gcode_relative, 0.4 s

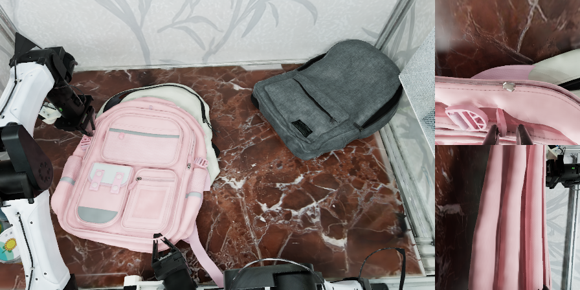R 142 114 65, 89 43 -13, 11 6 99, 41. L 445 325 89, -7 -10 -99, 98 -18 -5, 15. Camera -7 -26 789, 48 0 -87, -4 -100 -2

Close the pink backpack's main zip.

T1 G91 G1 X0.0 Y0.0 Z0.0 A0.0 B0.0 C0.0 S0.6
T2 G91 G1 X3.3 Y-1.9 Z-0.1 A0.0 B0.0 C-1.0 S13.6
